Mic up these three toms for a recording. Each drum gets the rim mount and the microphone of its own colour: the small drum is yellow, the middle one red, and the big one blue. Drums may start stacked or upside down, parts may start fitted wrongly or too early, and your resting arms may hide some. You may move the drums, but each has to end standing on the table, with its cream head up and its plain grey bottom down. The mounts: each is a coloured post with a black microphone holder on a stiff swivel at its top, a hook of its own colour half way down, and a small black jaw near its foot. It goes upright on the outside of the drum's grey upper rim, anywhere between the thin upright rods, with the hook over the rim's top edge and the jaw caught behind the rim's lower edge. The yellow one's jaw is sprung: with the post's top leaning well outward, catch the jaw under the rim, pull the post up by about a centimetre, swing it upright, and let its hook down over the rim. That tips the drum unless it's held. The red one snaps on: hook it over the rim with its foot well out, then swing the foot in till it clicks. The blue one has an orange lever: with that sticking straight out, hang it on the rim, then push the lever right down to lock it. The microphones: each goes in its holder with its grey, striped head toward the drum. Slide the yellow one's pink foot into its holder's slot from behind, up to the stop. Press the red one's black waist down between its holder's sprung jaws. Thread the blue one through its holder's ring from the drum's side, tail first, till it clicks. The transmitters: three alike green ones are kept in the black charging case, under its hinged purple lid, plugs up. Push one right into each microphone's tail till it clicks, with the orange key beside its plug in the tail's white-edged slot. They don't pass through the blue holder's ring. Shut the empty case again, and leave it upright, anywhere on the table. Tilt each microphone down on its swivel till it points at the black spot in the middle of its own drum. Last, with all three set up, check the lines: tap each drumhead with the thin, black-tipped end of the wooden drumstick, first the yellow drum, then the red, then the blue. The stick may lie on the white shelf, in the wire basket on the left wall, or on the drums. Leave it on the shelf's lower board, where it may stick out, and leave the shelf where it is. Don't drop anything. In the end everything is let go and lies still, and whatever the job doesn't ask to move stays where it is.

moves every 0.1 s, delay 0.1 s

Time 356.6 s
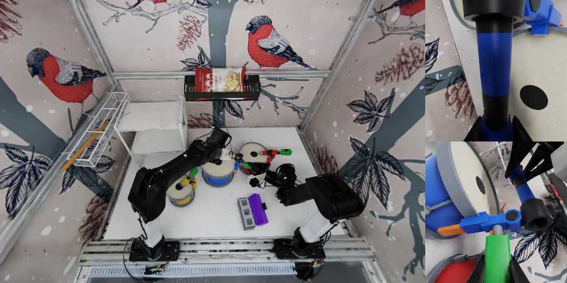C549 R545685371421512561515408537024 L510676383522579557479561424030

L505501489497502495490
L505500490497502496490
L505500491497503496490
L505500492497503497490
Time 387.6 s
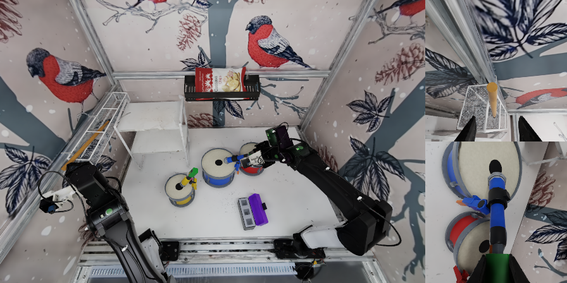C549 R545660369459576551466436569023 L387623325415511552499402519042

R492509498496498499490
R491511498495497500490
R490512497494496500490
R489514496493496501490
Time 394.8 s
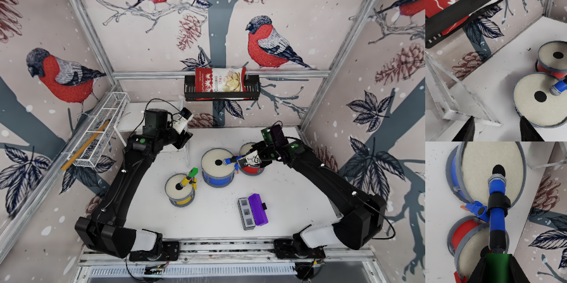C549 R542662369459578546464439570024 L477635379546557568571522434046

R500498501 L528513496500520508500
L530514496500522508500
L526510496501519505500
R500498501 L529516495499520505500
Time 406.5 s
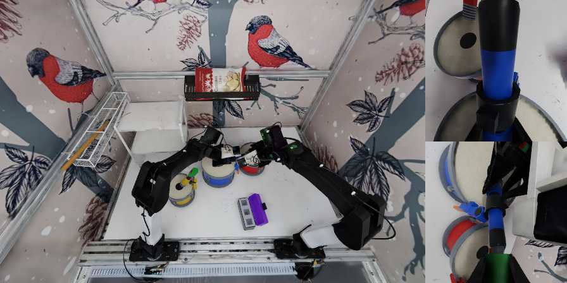C549 R541662370459576549465437569024 L522682375565573519501524403028

R505505499502496503490 L501498499501500506490
R508503500502495503490 L502498502503499507490
R508502502502497502490 L504499504504500504490
R507501503 L504499506504500502490
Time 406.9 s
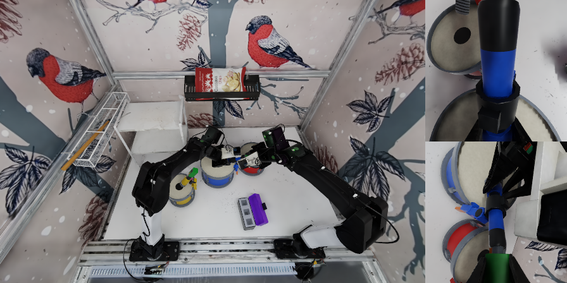C549 R541663369453575548465435568024 L521682373561578517500522402028

R506500504 L504499507503500501490
R506500504 L505499507503500500490
R507500504 L505499507503500500490
R507500504 L505499507504500500490
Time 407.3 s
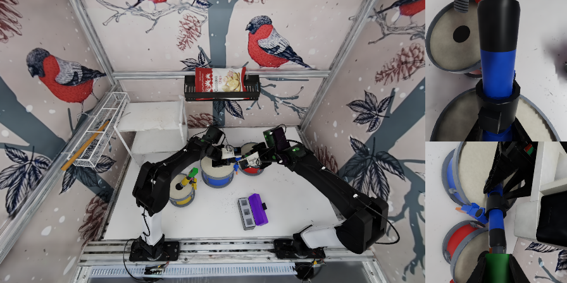C549 R541663369453574547465435567024 L521682373560578517500522402028

R506500504502500498490 L505499507504500499490
R505500503502500498490 L504499506503500499490
R504499502 L503499505
R504499502 L503499504
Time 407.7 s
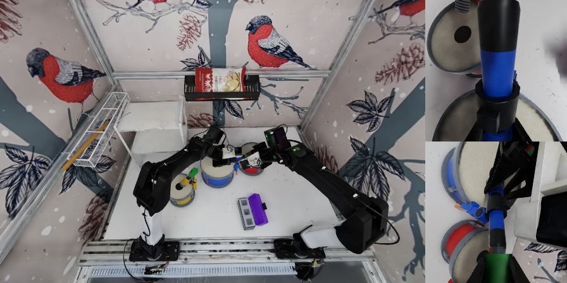C549 R542663369452574548464434566024 L522682374559578518500523403029

R503500501 L503499503
R503499501 L502499503
R502500501 L501499502
R502500500
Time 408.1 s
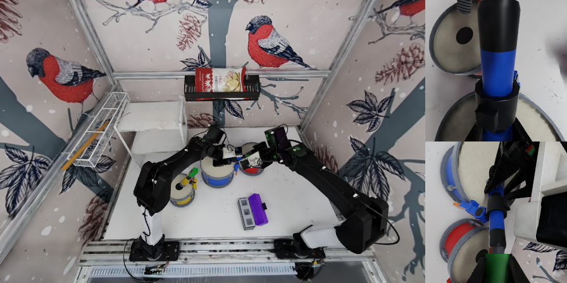C549 R542663370453574548464434566024 L522682375560578519500524403029

hold
hold
hold
hold
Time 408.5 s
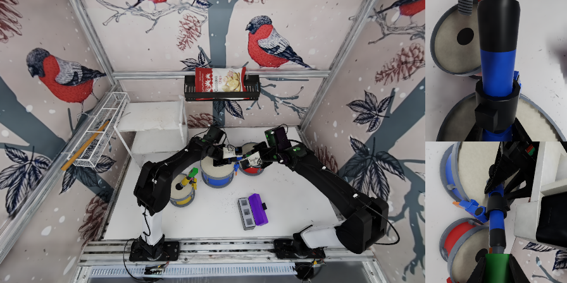C549 R542663370453574548464434566024 L522682375560578519500525403029

R500501500499501499490 L502497500500501499490
R498503500497502499490 L504494499501501498490
R497504499497501499490 L506491499501502497490
R495506498496500499490 L508488498502502496490
R494507497495499500490 L510486498502503495490
R493508496495499500490 L512483498503504494490
R492510495494498500490 L514480497503504493490
R490511494493498500490 L517478497504505492490
R490511494493498500490 L517478497504505492490
R491511494493498500490 L516478497504505492490
R491511494493497500490 L516478497504505492490
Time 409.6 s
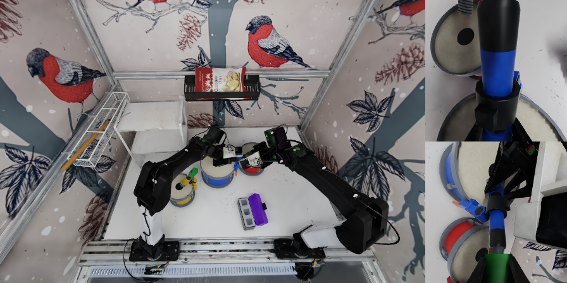C549 R542663370454574549464434566024 L522682375560578520500525403029

R491511494493497500490 L516478497504505492490
R491511494493497500490 L517478497504505492490
R491511494493497500490 L516478497504505492490
R491511494494497500490 L516478497504505492490
R491511494494498501490 L516478497504505492490
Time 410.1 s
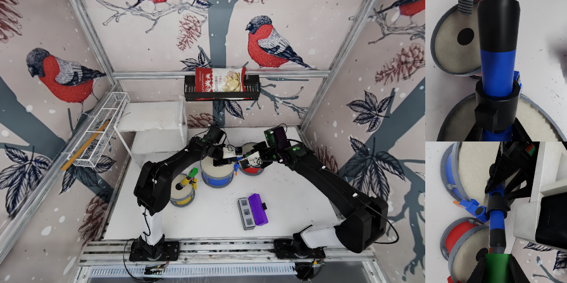C549 R542663370454575548463435566024 L522682375560578520499525403029

R491511494495498501490 L516478497504505492490
R491511494495498501490 L516478497504505492490
R491513492494497501490 L516477497504505491490
R491515491493496501490 L517477498504505491490
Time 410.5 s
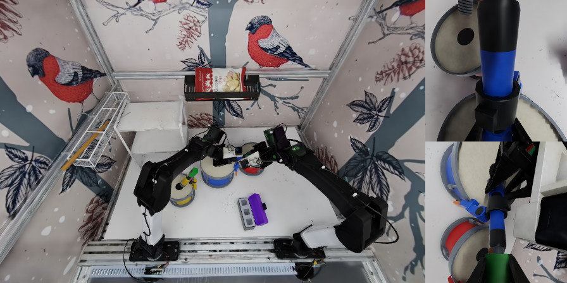C549 R542663370454575548464435567024 L522682375560578520499525403029

R490518490492496500490 L517476498504505491490
R490520488491496500490 L517475498504505491490
R490522486490495500490 L517474498504505490490
R489524485489495500490 L517473499504505490490
R489524485489495500490 L518474498504505490490
R490524485489495500490 L518473498504505490490
R490524485489495500490 L518473499505505490490
R490524485489495500490 L518474499504505490490
R490524485489495500490 L518473499504505490490
R490524485489495500490 L518473499505505490490
R490524485489495500490 L518473499505505490490
R490524485489495500490 L518473499505505490490
R490524485489495500490 L518473499505505490490
R490524485489495500490 L518473499505505490490
R490524485489495500490 L518473499505504490490
R490524485489495500490 L518473499505505490490
R490526486489495499490 L518473499505504490490
R491528486488496499490 L518473499505505490490
R491529487488496498490 L518473499505504490490
R492530487488496498490 L518473498504505490490
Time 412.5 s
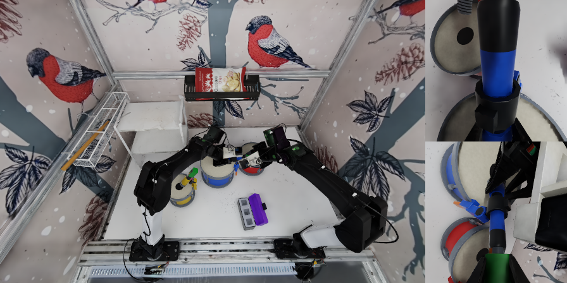C549 R542663370454575548463435567024 L522682375559578520499525403029

R490528486488496499490 L518473498504505489490
R489527486488496500490 L519473498504505489490
R488527485488495500490 L519473498504505489490
R487527485488495500490 L519473498504505489490
R488528483488494499490 L519473498504505489490
R489530482487494499490 L519473498504505489490
R489531481487494498490 L519473498504505489490
R490532480486494498490 L519473498504505489490
R489530481487494499490 L519473498504505489490
R488529482487494499490 L519473498504505489490
R488529482487494499490 L519473498504505489490
R488529482487494499490 L519473498504505489490
R488529482487494499490 L519472498504505489490
R488529482487494499490 L519472498504505489490
R488529482487494499490 L519472498504505489490
R489529483487494500490 L519473498504505489490
R489529482487494500490 L519472498505505489490
R489529482487494499490 L519472498504505489490
R487530481487493500490 L522468499505505487490
R486531481486493500490 L523464499506506486490
R485531480486493500490 L524463499507506485490
R485531480486492500490 L525460499507506485490
R484532479486492500490 L526457499508507484490
R483533479485492500490 L527454499508507483490
R483533478485492501490 L528453499508507482490
R481534477485491501490 L528453499509507482490
R480534476484490501490 L528453500509507482490
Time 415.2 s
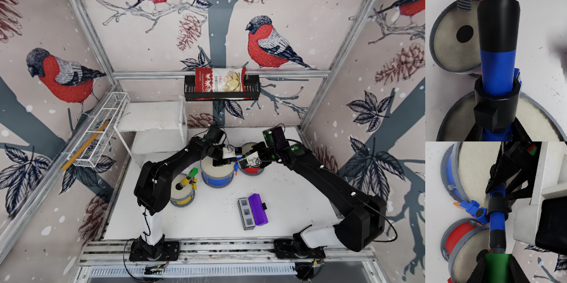C549 R542664370454575548463435567024 L522682375558579520499525403029

R480534476484490501490 L528453500509507482490
R480534476484490501490 L529453500509507482490
R481533476484491501490 L529452500509508481490
R481533476484491501490 L530452499509508481490
R482533476484491501490 L530452499509508481490
R482533476484491501490 L530452499509508481490
R482533475484491501490 L530452499509508481490
R482532476485491501490 L530452500509508481490
R482533476484491501490 L530452500509508481490
R482532476484491501490 L530452499509508481490
R482533476485492500490 L530452499509508481490
R482533476486494499490 L530452500509508481490
R482533476486494499490 L530452500509508481490
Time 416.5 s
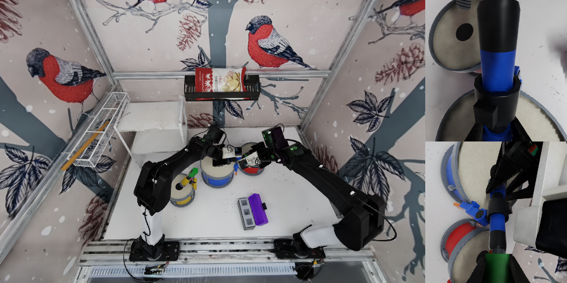C549 R541664370455575548463436567024 L521682375558579520499524403029

R483533476485493499490 L530452500509508481490
R483533477486494499490 L530452499509508481490
R484533477486495498490 L530452500509508481490
R484533477486494498490 L530452500509508481490
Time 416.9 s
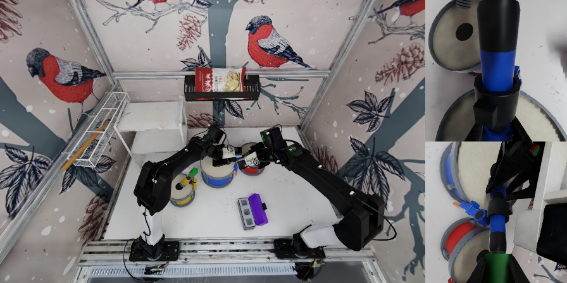C549 R540665370457576549463436567024 L521682375558579520499525403029

R485532477486494499490 L530452500509508481490
R486531477486495498490 L530452500509508481490
R486532478487496497490 L530452499509508481490
R486532478487495497490 L530451500509508481490
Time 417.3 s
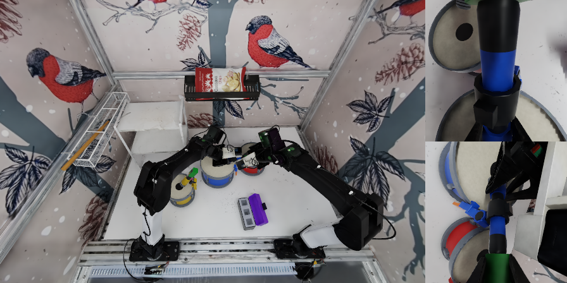C549 R540665370460576550463436567024 L521682375558579520499525403029

R487531478486494498490 L531451500509508481490
R487531477485492501490 L531451500509508481490
R486530477484490503490 L531451500509508481490
R486531477484490503490 L531451500509508481490
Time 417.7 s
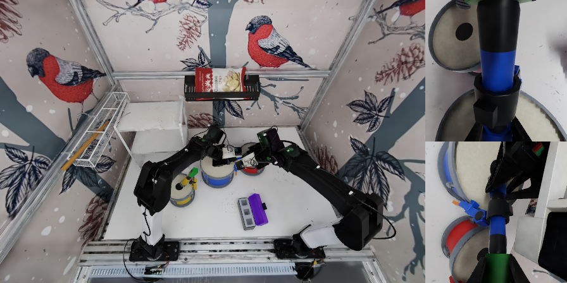C549 R540665370461576551463436567024 L521682375558579520499524403029

R486531476484490503490 L531451500509508481490
R486530477485490502490 L531451500509508481490
R486531476485490502490 L531451500509508481490
R486531476485490502490 L531451500509508481490
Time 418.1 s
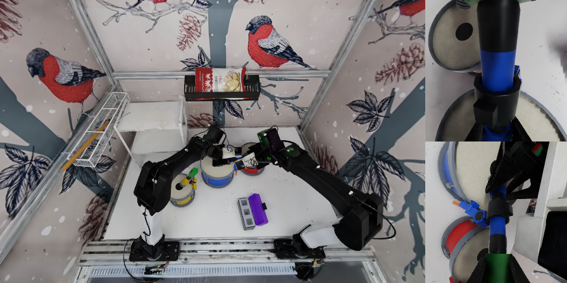C549 R540665370460576551463436567024 L521682375558579520499524403029

R486531476485490502490 L531451500509508481490
R486531476485490502490 L531451500509508481490
R486531477485490502490 L531452500509508481490
R486531477484490502490 L531451500509508481490
R486531476484490502490 L531451500509508481490
R486531477486492502490 L531451500509508481490
R486531477487494501490 L531451500509508481490
R486531477485492500490 L531451500509508481490
R487531476483491499490 L531451500509508481490
R487530476484490500490 L531451500509508481490
R486531476485490502490 L531451500509508481490
R486531476485490502490 L531451500509508481490
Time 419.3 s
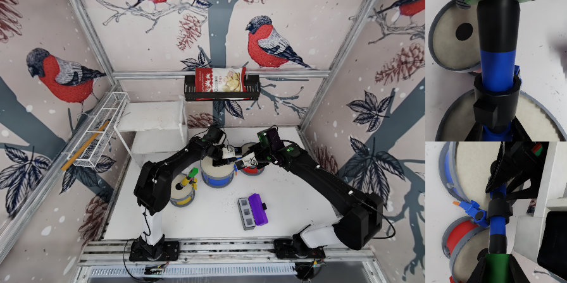C549 R540665370460577550463436568024 L521682375558579520499524403029

R486531476485490502490 L531451500509508481490
R486531476485491502490 L531451500509508481490
R486531476485491502490 L531451500509508481490
R486531476485491502490 L531451500509508481490
R486531477485491502490 L531451500509508481490
R486531476485491502490 L531451500509508481490
R486531476485491502490 L531451500509508481490
R486531476485491502490 L531451500509508481490
R486531477485491502490 L531451500509508481490
R489528477486491502490 L530453500508507482490
R491526478487492502490 L528454500508507483490
R493523479488493502490 L527457500507506484490
R496519481490494501490 L526459500507506486490
R499514484492495501490 L525462500506505487490
R501510486493496501490 L524465500505504489490
R500510486493496501490 L523466500505504489490
R501507488494496501490 L521469500505503490490
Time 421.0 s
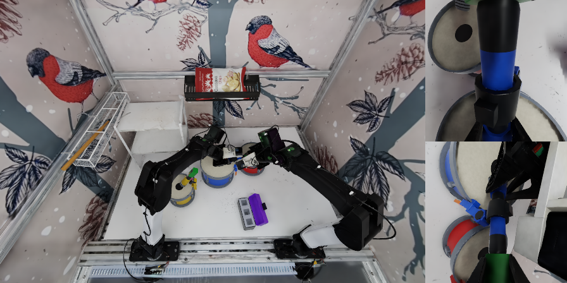C549 R541665370461577550463437568024 L522682375557580519499524403029

R501504490495497501490 L519470499505503490490
R502502491496497501490 L519472499504503491490
R503500492497498500490 L518473499504502491490
R503500492497498501490 L518473499504502491490
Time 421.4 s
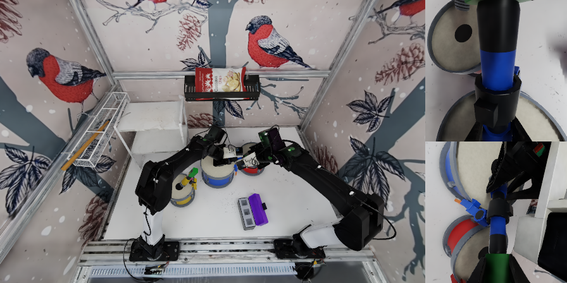C549 R541665370461577550463437568024 L522682375557580519498524403029

R502500493497498501490 L518473499504502491490
R501500493497498501490 L517474499504502491490
R501500493497498501490 L517474500503502491490
R501500493497498501490 L517474500503502491490
R501500493497498501490 L517474500503502491490
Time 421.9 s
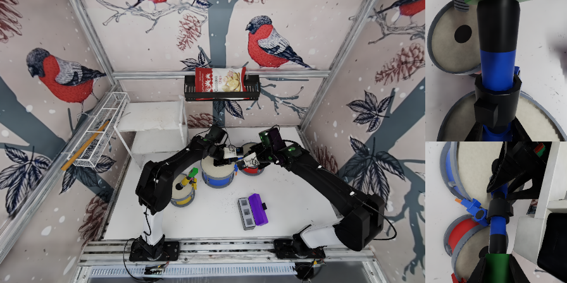C549 R542665370461577550463437568024 L523682375557580519498524403029

R500500493497498501490 L516474500503502490490
R500500494497498501490 L515474500503502490490
R499500495498498501490 L515474501503502490490
R499501495 L514474501503502491490
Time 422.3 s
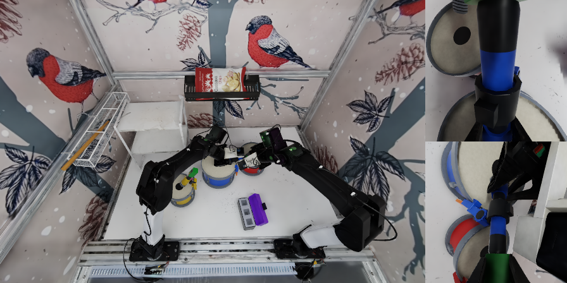C549 R542665369460578549463438569024 L523682374557580519497524403029

R498501496 L514474501503501490490
R498501496 L513475502503501491490
R497501498 L512475503504501491490
R497501498 L512475504504501491490
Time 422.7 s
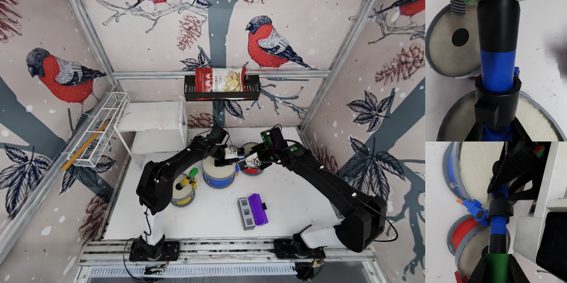C549 R543664369460578548463438569024 L524682374557580518497524403029

R497501499 L512475504504501491490
R497501499 L512475504504501491490
R498503497498499500514 L511477504504501491490
R499505496497499500513 L510479503505501492490
R499505495497499500512 L509482503505502492490
R507505500500503497500 L505487503505502494490
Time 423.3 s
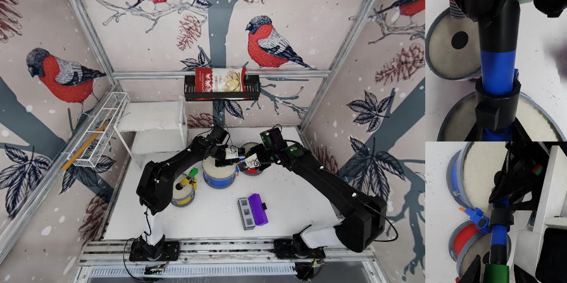C549 R541665366457579544462440570035 L525682373558580518496524403029

R511499500501503497500 L503490503506502495490
R515494499502504497500 L502492503506502495490
R522486496503504498500 L501494502506501496490
R530479496505506498500 L499495501505501497490
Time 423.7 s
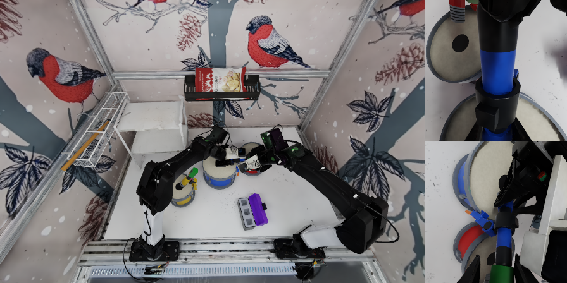C549 R541664363455579542461441570035 L526682374560578518495527404029

R536478494511510498500 L497495500504500498490
R541481494515515498500 L496494500503500498490
R539498491519519498492 L494494500
R536513494521523498492 L493494500
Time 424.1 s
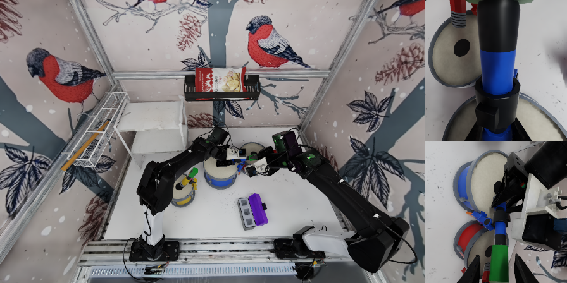C549 R547656355450571549465431564033 L527682374561577519494528404029

R526526504523527499487 L493495500
R514527512526529501492 L493495500
R506525528528531503488 L494495500
R504519540530533505492 L494495501
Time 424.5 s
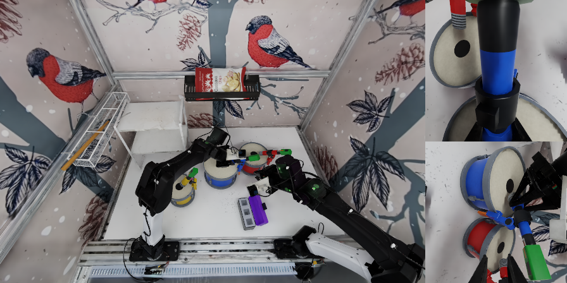C549 R546671346453563562469423556017 L527682373562576519493530405029

R509502544527532506500 L495495502
R510494548527531508500 L496495502
R510487549526529509500 L497495501
R510493545524527508500 L496498502
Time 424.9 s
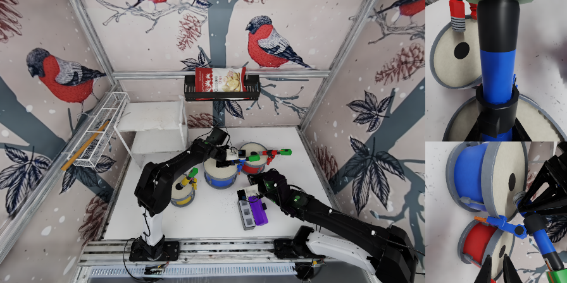C549 R542679353460551576478414546014 L527680373563575519493530405029

R512493538521525507500 L496500502
R514486534520523508500 L496500503
R515482532518521507500 L497500503
R517483529516520506500 L497500503
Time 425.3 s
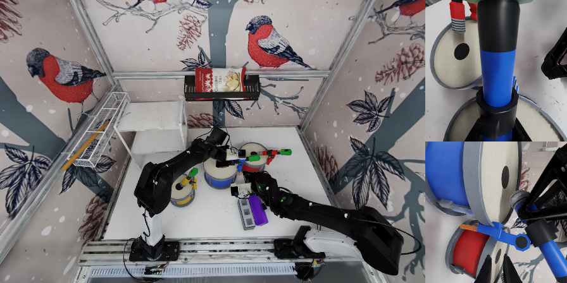C549 R538682360464541584485409538014 L527680372563575519493530405029

R519487525513519504500 L497500503
R521489523512519503500 L497500503
R522491522511518503500 L497500503
R522493520509518502500 L497500503
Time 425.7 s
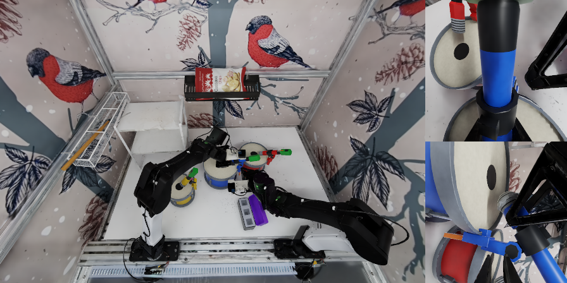C549 R536681363465535587489406533014 L527680372563576519493529405029

R523494519508517501500 L498500503
R525493517507517501500 L498500503
R526492516507517501500 L498500503
R526491515507517501500 L498500503
